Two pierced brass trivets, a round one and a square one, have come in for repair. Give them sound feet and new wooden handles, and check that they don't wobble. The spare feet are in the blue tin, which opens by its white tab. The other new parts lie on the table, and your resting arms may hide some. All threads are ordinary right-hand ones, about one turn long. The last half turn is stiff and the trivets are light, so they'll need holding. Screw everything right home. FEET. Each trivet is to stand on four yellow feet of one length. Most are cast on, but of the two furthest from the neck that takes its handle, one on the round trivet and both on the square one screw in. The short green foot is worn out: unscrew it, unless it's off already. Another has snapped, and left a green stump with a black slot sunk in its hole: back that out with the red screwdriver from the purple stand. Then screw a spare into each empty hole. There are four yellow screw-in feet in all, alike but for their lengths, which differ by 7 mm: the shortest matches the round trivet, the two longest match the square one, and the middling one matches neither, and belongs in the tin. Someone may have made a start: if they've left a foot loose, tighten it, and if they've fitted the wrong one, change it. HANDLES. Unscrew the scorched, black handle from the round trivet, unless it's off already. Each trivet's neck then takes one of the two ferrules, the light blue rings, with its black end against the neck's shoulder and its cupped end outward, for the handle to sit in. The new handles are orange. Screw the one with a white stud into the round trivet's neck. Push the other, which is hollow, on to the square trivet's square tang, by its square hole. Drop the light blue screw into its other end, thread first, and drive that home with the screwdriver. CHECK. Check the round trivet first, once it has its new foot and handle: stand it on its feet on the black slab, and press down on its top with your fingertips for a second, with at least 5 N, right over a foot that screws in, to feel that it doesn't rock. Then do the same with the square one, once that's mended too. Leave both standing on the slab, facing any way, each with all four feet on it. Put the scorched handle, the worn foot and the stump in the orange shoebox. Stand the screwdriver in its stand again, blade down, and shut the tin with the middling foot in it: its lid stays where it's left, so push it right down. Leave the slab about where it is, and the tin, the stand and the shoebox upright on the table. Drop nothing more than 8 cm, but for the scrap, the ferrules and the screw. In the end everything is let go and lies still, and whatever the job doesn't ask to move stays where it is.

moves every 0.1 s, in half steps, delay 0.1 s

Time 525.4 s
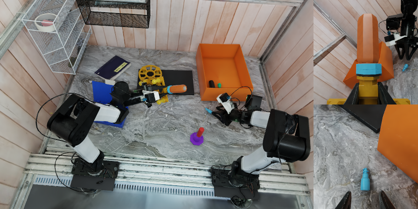C559 R576716372440559553568504573039 L514669372597493523522565427022

R487526521506504500500 L504508493477528500500
R494514521509504498500 L503506490477530500500
R495506517509504498500 L503506488475530501500
R496500513507502498500 L503508488475530501500
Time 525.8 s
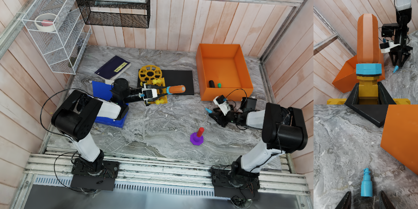C559 R575720373440559554569503572039 L514672373599495513513557419022

R497498510 L504506487475530501500
R496498505 L503508488477528501500
R496498505 L501506488479526500500
R496498505502502501495 L501502490484520499500
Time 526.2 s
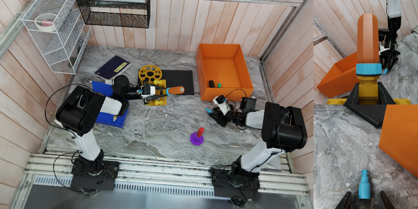C559 R575720374441559555569502572039 L514673372600496501503548413022

R497500503502500501495 L502500492487514500500
R498502501500500500490 L502496492491510502500
R499502498500500500490 L504494495494506500500
R499502498500500500490 L502496499496504501500
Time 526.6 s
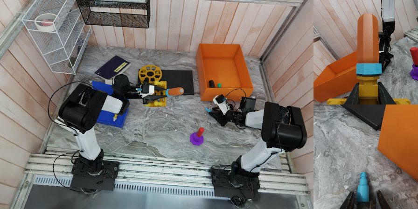C559 R575720375441558556569501572026 L514674371600496496498546411022

R501500498500500500490
R500498500500500500490
R499498502500500500491
R499498502500500500493
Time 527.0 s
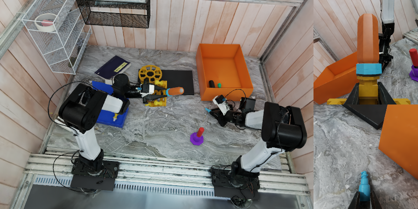C559 R574720374441558556569502572015 L514673371600496495497545411022

R499498502500500500493 L500504500
R499498502500500500495
R501498502500500500505
hold
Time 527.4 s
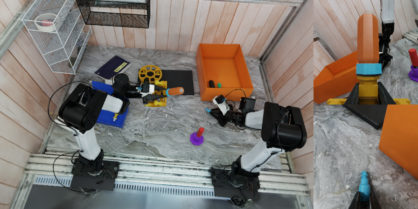C559 R574720374441558556569502572014 L514673371600496495497544410022

hold
hold
hold
R502478501
R502458501
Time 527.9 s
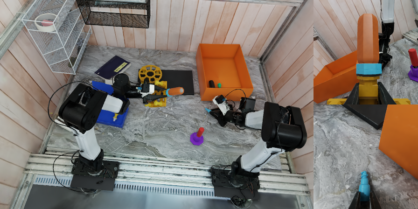C559 R574720374441559555569502572014 L514673371600496495497544410022

R497432495504492487500
R493414488508484473500
R486410471513470450500
R483420453514460431500
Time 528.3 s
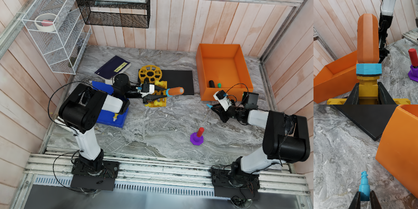C559 R573707375444561556565490575014 L514673371600496495497544410022

R483432437516452417500
R487438430516450409500
R492438429522448404500
R496434430527446402500
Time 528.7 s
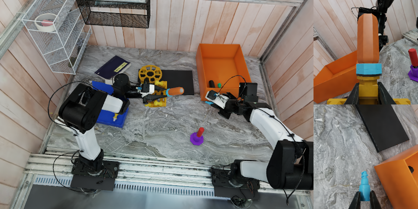C559 R567692368457573553532457585014 L514673371600496495497544410022

R501430434535448404500
R505428439539448403500
R506426445544452409500
R505422456549454412500
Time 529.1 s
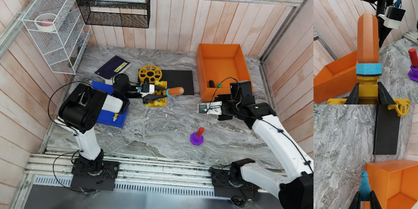C559 R562679358472576559482436574014 L514673371600496495497544410022

R498414466548462420500
R490406476548468429500
R471392492533484451500
R458386500522498469500
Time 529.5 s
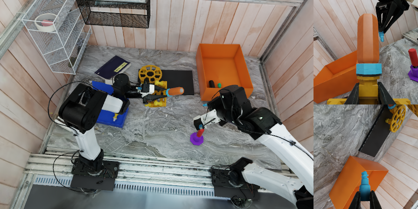C559 R555665352478568570445433549014 L514673371600496495497544410022

R437382515511508483500
R422392519505512489500
R431424521502514492500
R446450520502516494500
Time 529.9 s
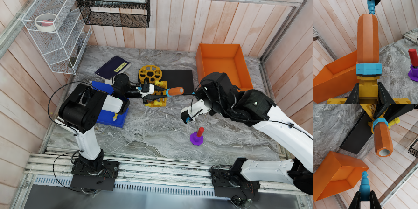C559 R537646355480566572439434544014 L514673371600496495497544410022

R479480515502514494500
R494500513501512496500
R502514513501510496500
R498516514502508499500
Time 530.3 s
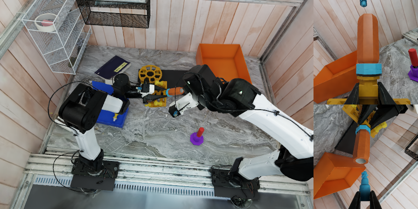C559 R533645356484567572440435547014 L514673371600496495497544410022

R499514512502506499500
R499512512502506499500
R499504510504504499500
R499502510504504499500
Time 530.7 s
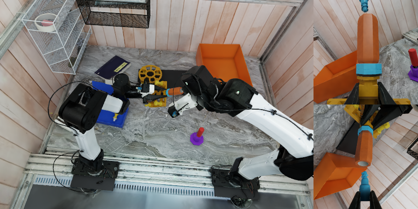C559 R533646357485568572439436548014 L514673371600496495497544410022

R499502510504504499500
R499502510504504499500
R500502508
R500502506
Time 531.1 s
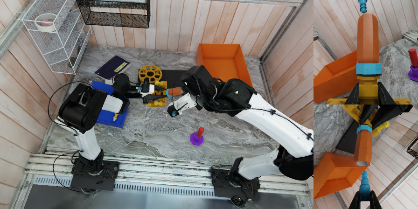C559 R533647358486567573440436547014 L514673371600496495497544410022

hold
hold
hold
hold
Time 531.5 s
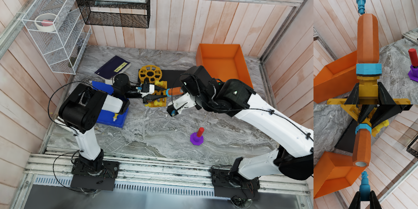C559 R533646358486566574440435547014 L514673371600496495497544410022

hold
R502504494501500504500
R501508490502500507500
R501506490502500507500
R500494487507498512500
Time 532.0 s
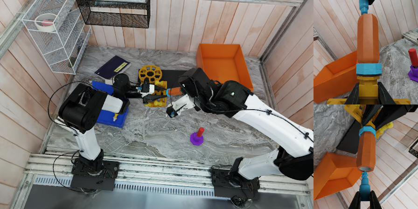C559 R533650358487567573440436548014 L514673371600496495497544410022

R500490485508498515500
R502488486507498512500
R498488493505498510500
R494492500505498506500
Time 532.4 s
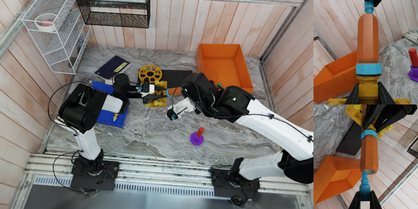C559 R533650356484565574442433546014 L514673371600496495497544410022

R494492500503498505500
R496490499
R497492497
R499492498
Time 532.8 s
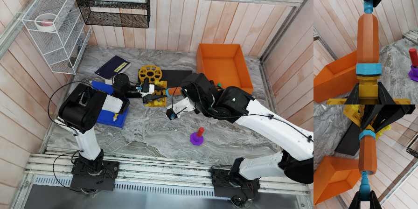C559 R532651357484564575443432546014 L514673371600496495497544410022

R499492498
R499494498
R499494496
R499494496
R501494496
R499496498
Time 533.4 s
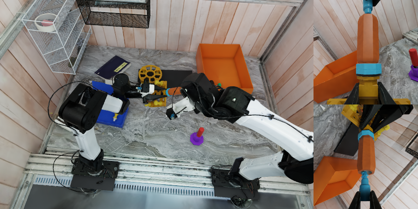C559 R532650357483564575444431546014 L514673371600496495497544410022

hold
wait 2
R497502503
R493504504
R490510507
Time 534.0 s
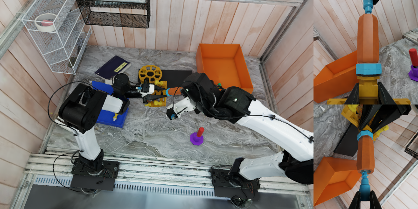C559 R532650357482564575444431545014 L514673371600496495497544410022

R486514511
R484520512
R483526514
R484526512
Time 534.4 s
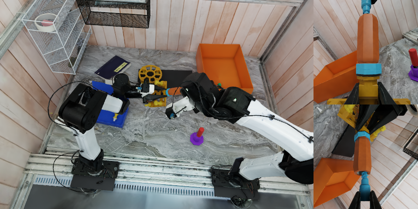C559 R531650357481563576445430544014 L514673371600496495497544410022

R486526513
R486526513
R486524511
R489522509
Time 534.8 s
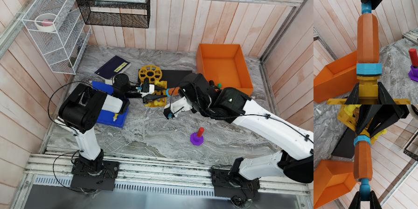C559 R529652358481563575444430544014 L514673371600496495497544410022

R493518508
R494516507
R494516507
R496516507
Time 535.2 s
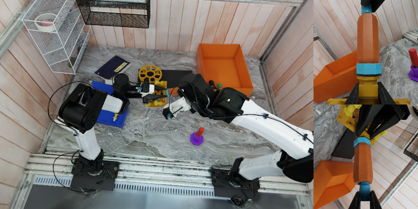C559 R529652359481563575444430544014 L514673371600496495497544410022

R496514505
R499508504
hold
hold
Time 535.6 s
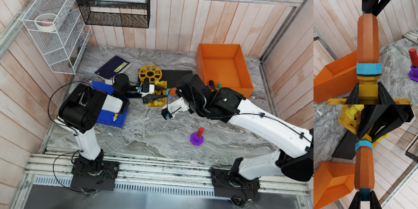C559 R528654359482564575443431545014 L514673371600496495497544410022

hold
R500500500502500501517
R500500500502500501517
R502500501502500501511
